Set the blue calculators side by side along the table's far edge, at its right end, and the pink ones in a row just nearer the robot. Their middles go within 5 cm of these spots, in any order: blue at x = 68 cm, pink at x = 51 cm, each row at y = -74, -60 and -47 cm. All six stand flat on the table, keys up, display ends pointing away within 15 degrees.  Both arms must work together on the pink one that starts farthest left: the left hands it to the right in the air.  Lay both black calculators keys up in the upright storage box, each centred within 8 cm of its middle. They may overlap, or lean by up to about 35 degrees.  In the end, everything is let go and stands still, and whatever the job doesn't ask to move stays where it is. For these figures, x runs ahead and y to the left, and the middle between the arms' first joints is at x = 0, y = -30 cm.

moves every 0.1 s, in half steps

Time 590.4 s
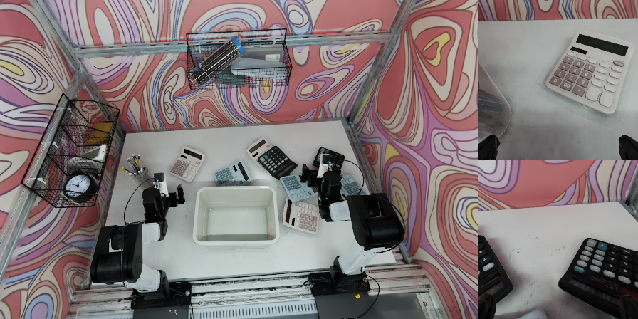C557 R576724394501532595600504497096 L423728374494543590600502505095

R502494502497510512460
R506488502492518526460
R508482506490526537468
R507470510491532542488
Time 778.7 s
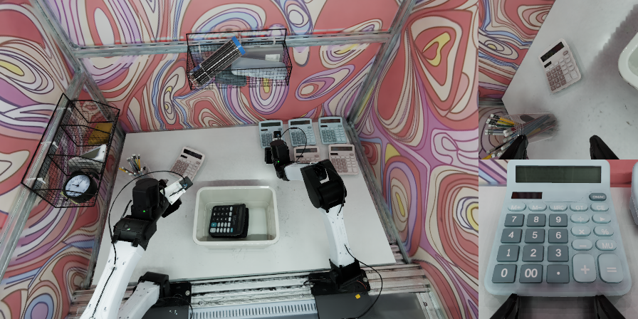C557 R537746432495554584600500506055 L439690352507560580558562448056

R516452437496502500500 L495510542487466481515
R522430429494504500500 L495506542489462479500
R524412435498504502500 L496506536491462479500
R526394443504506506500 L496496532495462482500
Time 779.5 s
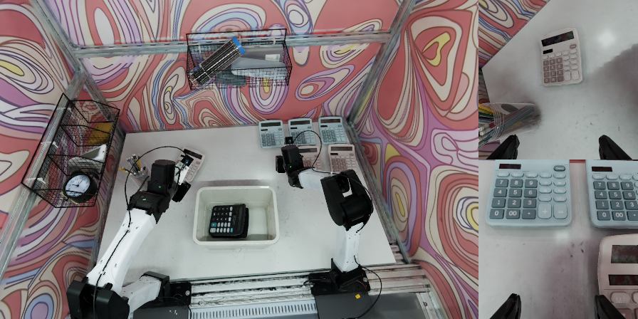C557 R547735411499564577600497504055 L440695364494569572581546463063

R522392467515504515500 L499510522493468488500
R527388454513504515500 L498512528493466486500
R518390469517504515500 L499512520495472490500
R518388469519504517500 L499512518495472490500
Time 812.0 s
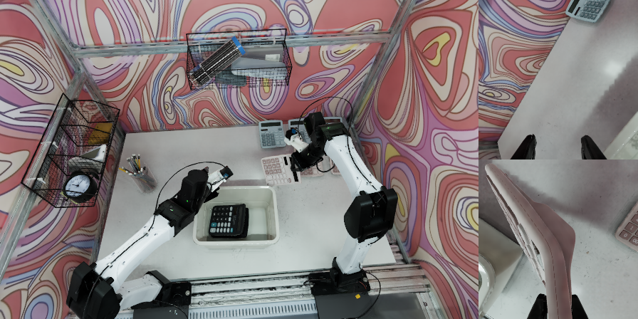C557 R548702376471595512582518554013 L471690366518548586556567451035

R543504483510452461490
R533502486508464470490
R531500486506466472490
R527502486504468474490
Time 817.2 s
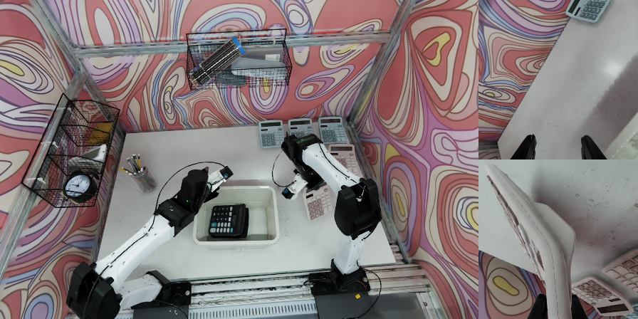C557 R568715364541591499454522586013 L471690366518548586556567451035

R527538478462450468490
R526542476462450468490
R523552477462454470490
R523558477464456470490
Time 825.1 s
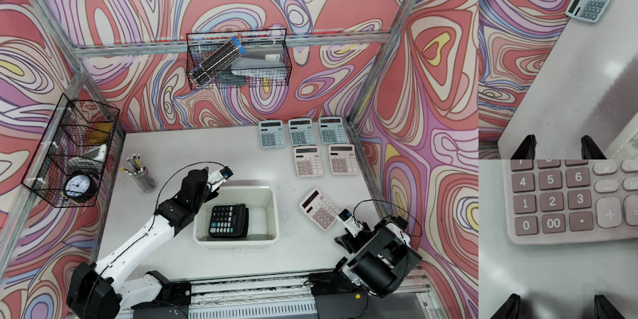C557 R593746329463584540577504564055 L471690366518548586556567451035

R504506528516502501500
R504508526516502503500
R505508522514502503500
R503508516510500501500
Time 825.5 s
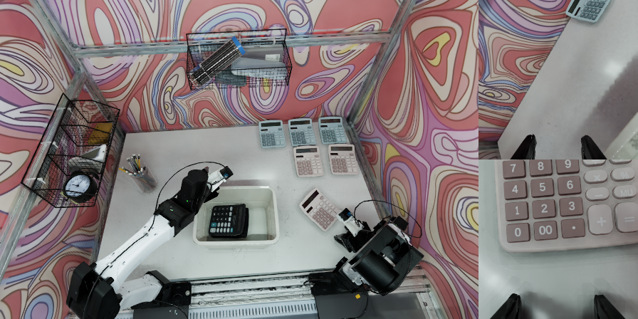C557 R593746331462581544577502563055 L471690366518548586556567451035

R503508512506500498500
R503508510
R504508508
R504508508
R504508508
R504508508
R504506508
R504508508
R507500510506500496500
R511492513506500496500
R508492527514500499500
R506492540522498503500
R503492550528496508500
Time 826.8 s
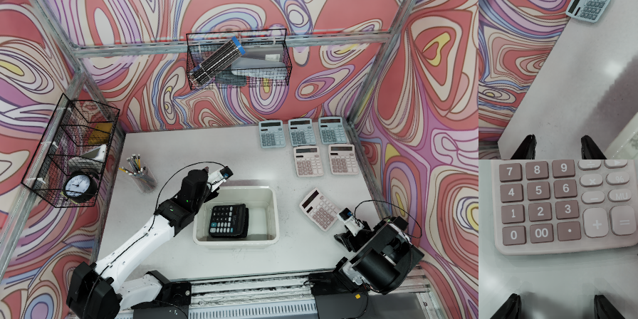C557 R593746332461579547578501563055 L471690366518548586556567451035

R500490560533496512500
R492490560530496508500
R484488559524496503500
R478488557520494503500
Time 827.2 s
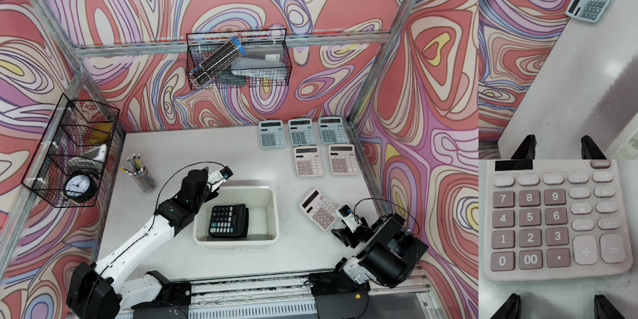C557 R591746337457574552576499564055 L471690366518548586556567451035

R478488557520494507500
R480488559520492507500
R478488563520492507500
R480486565520490505500
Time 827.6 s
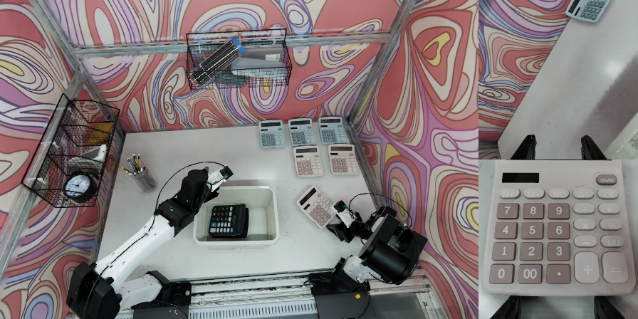C557 R586746343452571552573500568055 L471690366518548586556567451035

R482486567520492503500
R482484565522494503500
R480484565522496503500
R478484561520498505500
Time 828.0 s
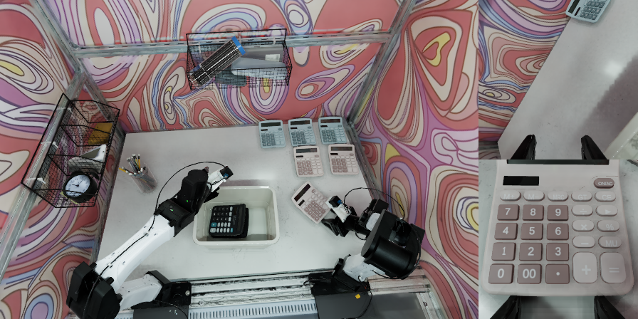C557 R583746348449569552571499571055 L471690366518548586556567451035

R476484557520500505500
R475484553518502507500
R475482549518502507500
R475482547518504507500
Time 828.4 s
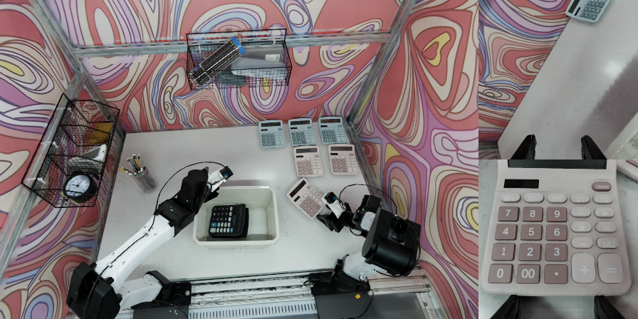C557 R578746353448566554571499570055 L471690366518548586556567451035

R477482547518504505500
R477482545516506505500
R477480547518506505500
R477480545518506505500
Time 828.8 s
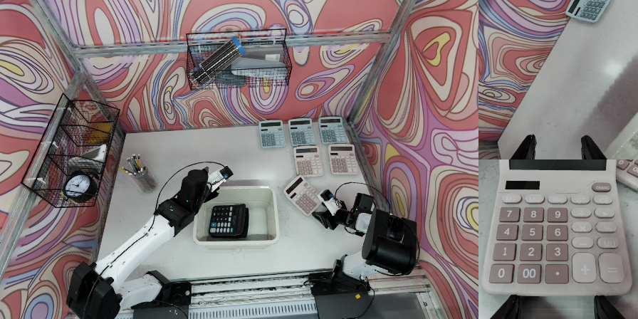C557 R575746356448564556573499568055 L471690366518548586556567451035

R477478545518506505500
R477478545518506505500
R477478545518508505500
R477478545518508505500
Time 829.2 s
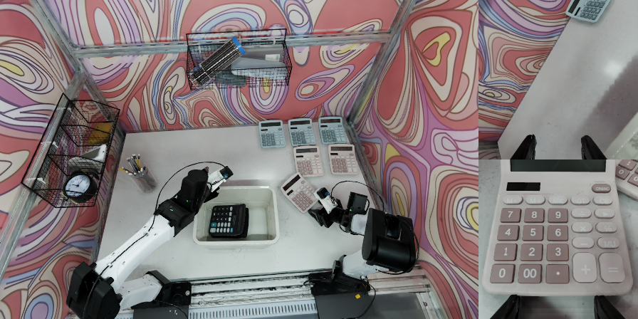C557 R571746359449563559576500565055 L471690366518548586556567451035

R477476545520508505500
R477476545520510505500
R475474545520510505500
R475474545518510505500
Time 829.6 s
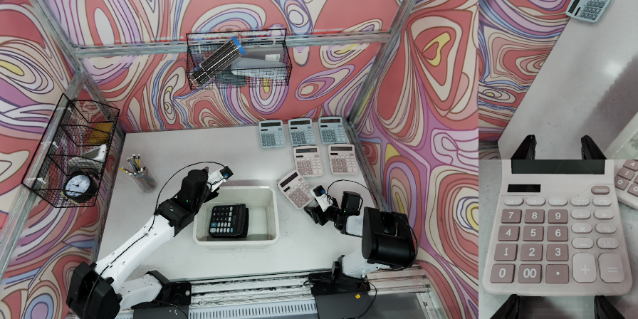C557 R568746361451561562578500562055 L471690366518548586556567451035

R475474545518512505500
R475474545520512505500
R473472544520514505500
R471472546520514507500
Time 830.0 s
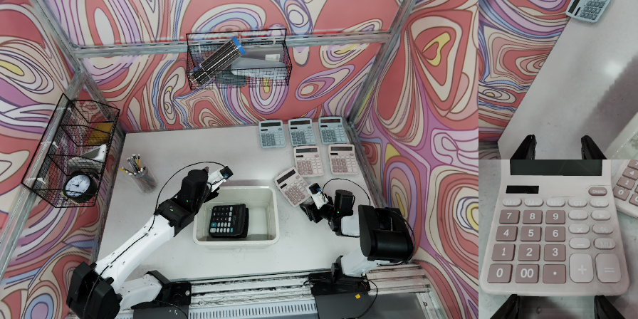C557 R565746364454560565582500558055 L471690366518548586556567451035

R471472546520516507500
R471472546520518507500
R469472546520520507500
R469474546516520507500
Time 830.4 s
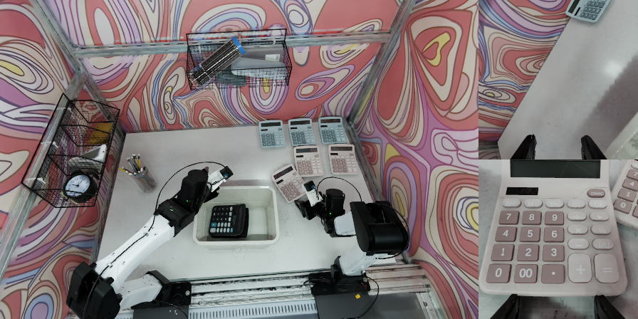C557 R560746368459558570586499551055 L471690366518548586556567451035

R469478544514522507500
R473482544512522507500
R473486546510520505500
R479488541508518504500
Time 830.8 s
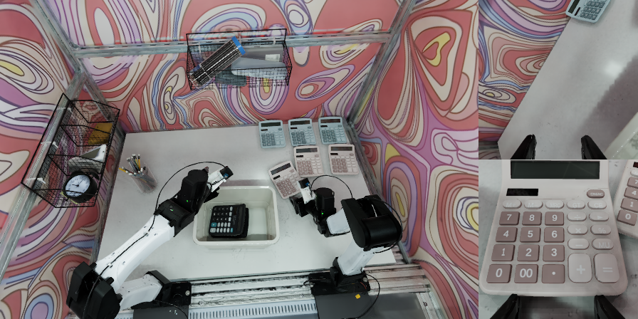C557 R556746371464557574590500544055 L471690366518548586556567451035

R484488535508514504500
R486490531508512504500
R484490531508510502500
R482492531508510502500
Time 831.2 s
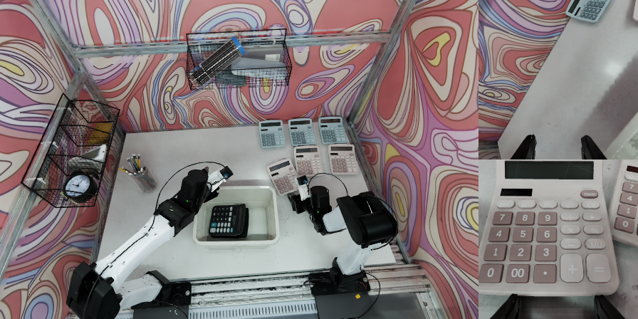C557 R554746375469557576593500537055 L471690366518548586556567451035

R482492529506510502500
R485492523506506502500
R489494517506504502500
R489494513506500502500
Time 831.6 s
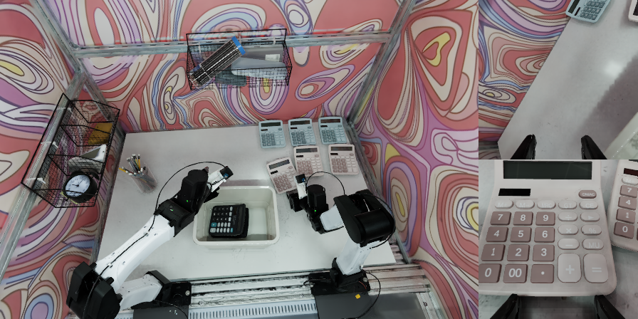C557 R553746377472557577594500534055 L471690366518548586556567451035

R489494513506500502500
R489494513506498502500
R489494513506498502500
R489494509506498502500
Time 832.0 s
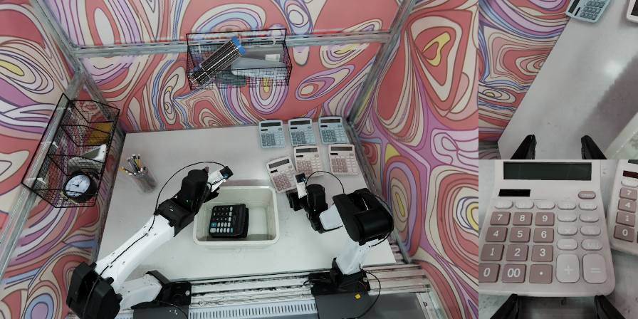C557 R553746378472556578594500533055 L471690366518548586556567451035

R492494505
R492494504
R494494504
R494494502
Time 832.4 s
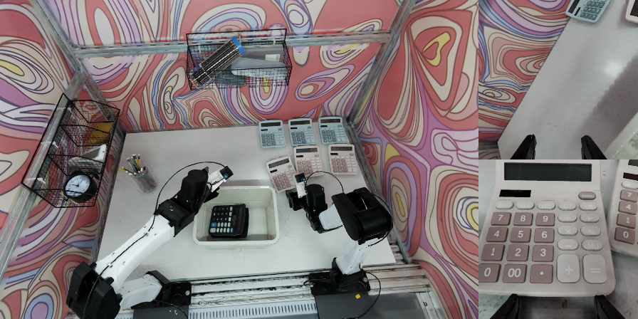C557 R553746378472556578594500533055 L471690366518548586556567451035

R494494502
R494494502
R496494502
R498494502
R500494502
R500494502
R500496502
R500496502
R500496502
R500496502
R500496502
R500496502
R498496502
R498496502
R489496517502506500500
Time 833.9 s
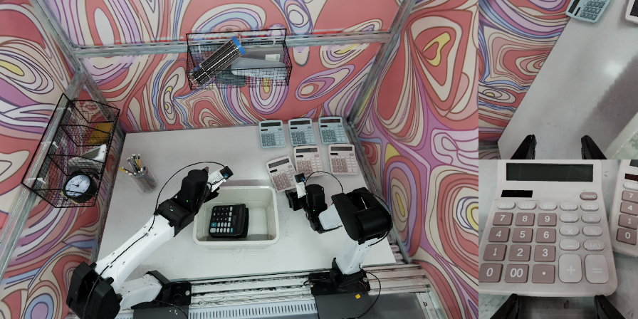C557 R552746378472555578594500534055 L471690366518548586556567451035

R480496531502514500500
R475496545502518500500
R481498547500522500500
R494504540498524498500
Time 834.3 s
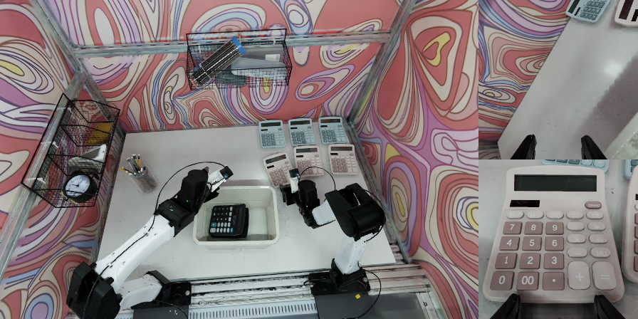C557 R547744384473553581595500532055 L471690366518548586556567451035

R503510524494522498500
R507514518494520498500
R507516516494518498500
R505516516494516496500
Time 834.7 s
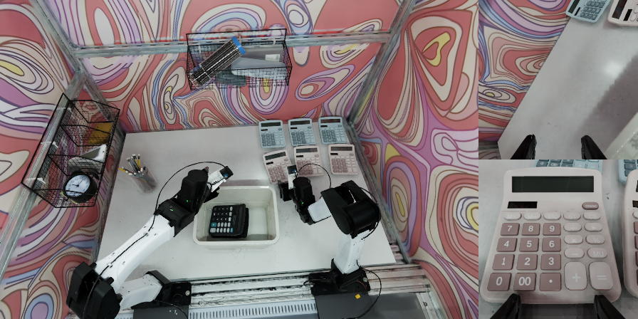C557 R546744388479552582597501525055 L471690366518548586556567451035

R503514516494514496500
R503512516494514496500
R503512516494514496500
R505514512494512496500
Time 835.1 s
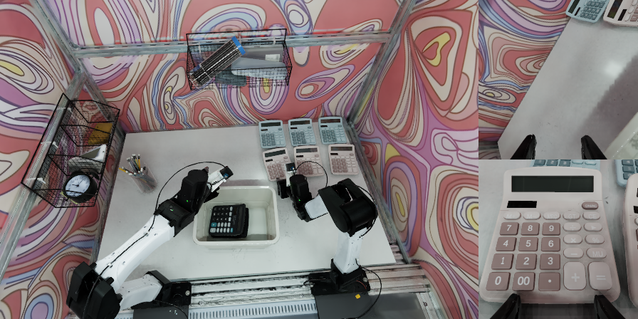C557 R544744391482553583598501521055 L471690366518548586556567451035

R508514504494510496500
R510514501494508496500
R508512498494508496500
R508512498494508496500
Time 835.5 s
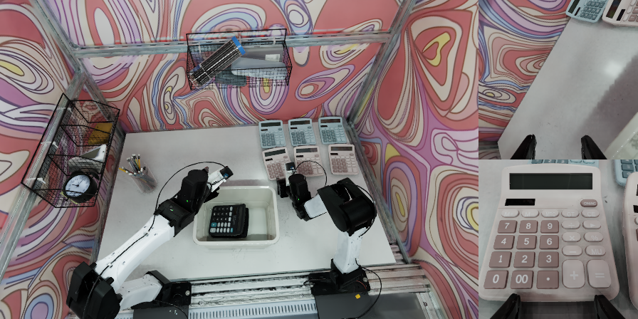C557 R545745391483553583598500520055 L471690366518548586556567451035

R508510500496506496500
R506508500496506496500
R506508500
R502504498
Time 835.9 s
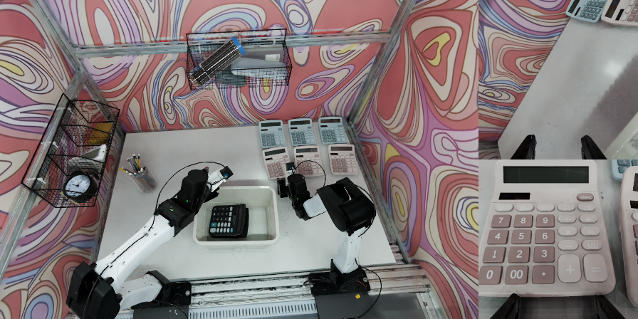C557 R545746391486555582599499517055 L471690366518548586556567451035

hold
hold
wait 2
R503486482
R506474464
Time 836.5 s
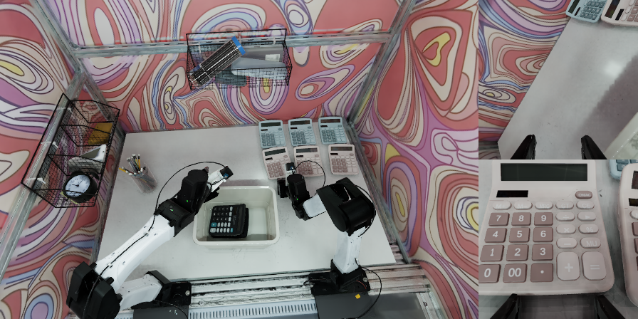C557 R546746390487556582599499517055 L471690366518548586556567451035

R524442465500500502500
R539410478500504504500
R552386495502508508500
R562388494496510508500
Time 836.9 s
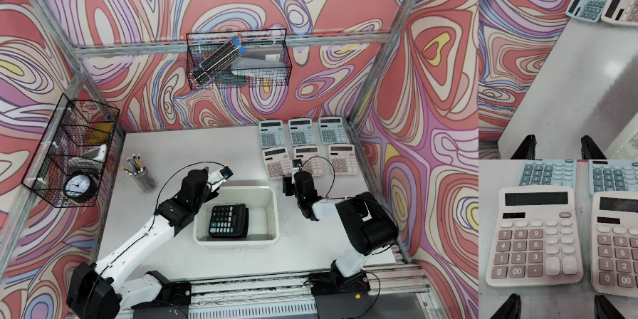C557 R551731388489553584599500513055 L471690366518548586556567451035

R543432493492506504500
R519472489490500501500
R505508486488496501500
R503512488492496502500
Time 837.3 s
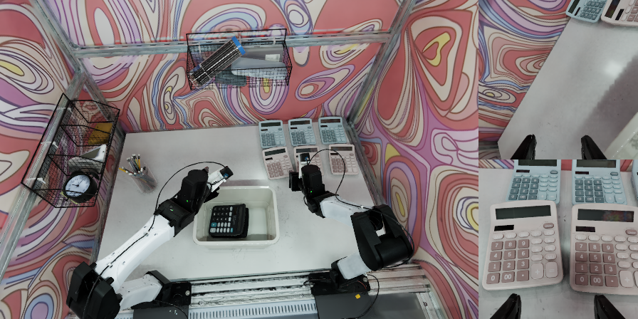C557 R556725388492556583600500510055 L471690366518548586556567451035

R498500496
R498494498
R498492500
R500492500
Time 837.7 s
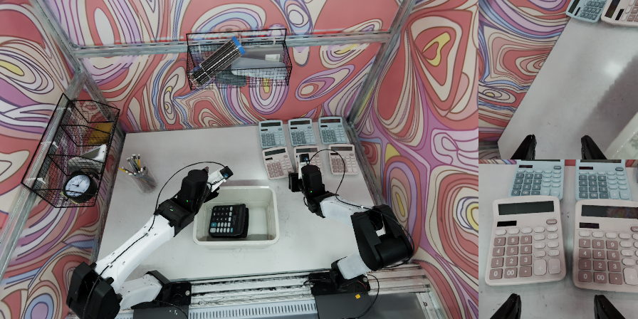C557 R555726387490557581599501512055 L471690366518548586556567451035

R502492500
R504492500
R502494500
hold
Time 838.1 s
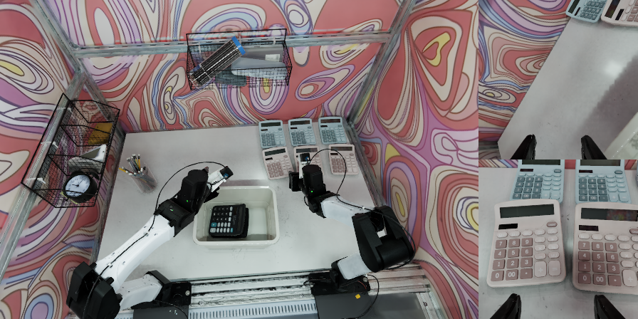C557 R555725387489556582599502512055 L471690366518548586556567451035

hold
hold
hold
hold
hold
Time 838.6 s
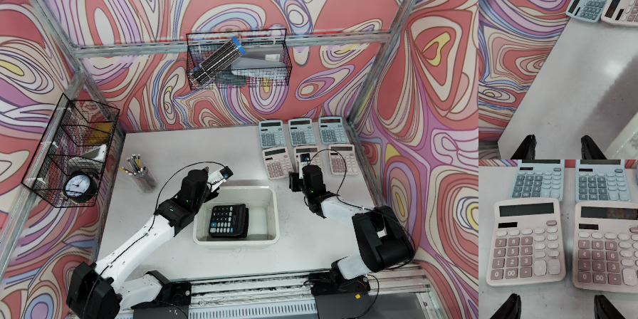C557 R555725387489557582599502512055 L471690366518548586556567451035

hold
hold
hold
hold
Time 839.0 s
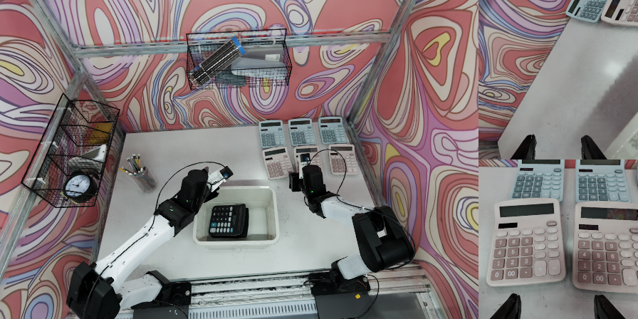C557 R555725387489556582599502512055 L471690366518548586556567451035

hold
hold
hold
hold
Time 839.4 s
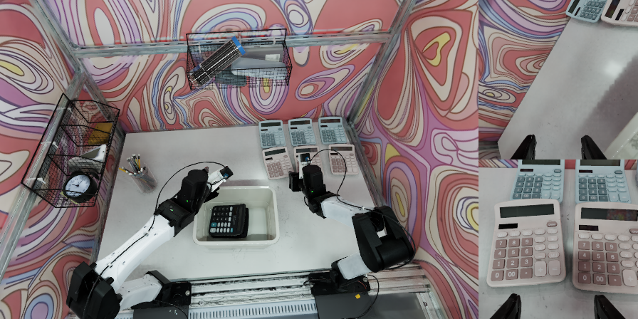C557 R555725387489556582599502512055 L471690366518548586556567451035

done
